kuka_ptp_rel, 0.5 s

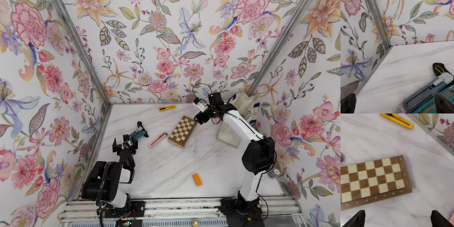R joints 15 113 103 -44 -13 -26, 481 -125 182, 49 37 -78, 69 -71 10, 81. L joints -5 91 10 74 -26 12, 351 348 121, 93 35 -10, 32 -92 -24, 96. Camera -89 79 899, 63 -2 -77, -2 -100 1

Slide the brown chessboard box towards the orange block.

R: PTP_REL {A1 4.62, A2 14.79, A3 8.97, A4 3.06, A5 -5.45, A6 -2.88}
R: GRIP(81.5)
